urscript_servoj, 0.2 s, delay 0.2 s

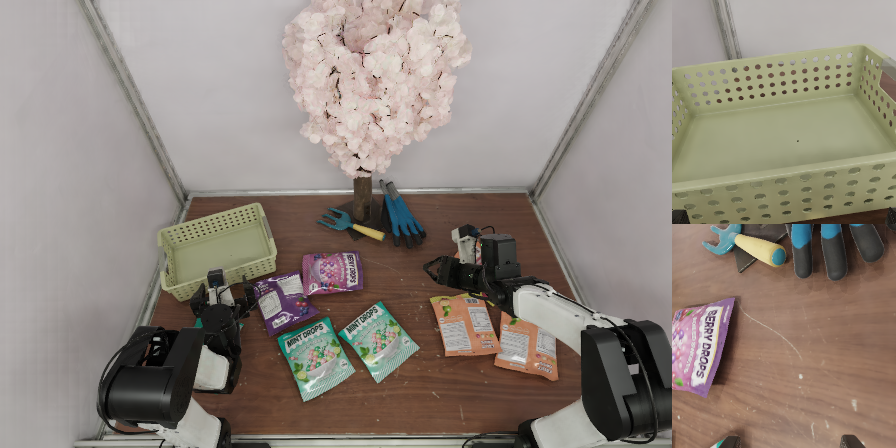R joints 8 88 47 -2 -26 23, 390 -172 109, 58 53 -61, 15 -81 -57, 48. L joints -3 91 10 71 -18 1, 357 343 102, 95 27 -18, 26 -96 -7, 92. Camera -112 52 882, 64 2 -76, 0 -100 -2
servoj([0.1453, 1.5396, 0.8211, -0.0278, -0.4559, 0.4011]) # right
rq_move(122) # right
servoj([-0.0569, 1.5927, 0.1791, 1.2337, -0.3150, 0.0211]) # left
rq_move(0) # left

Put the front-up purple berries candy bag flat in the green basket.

servoj([0.1875, 1.7278, 1.0690, -0.2249, -0.7723, 0.5810]) # right
rq_move(133) # right
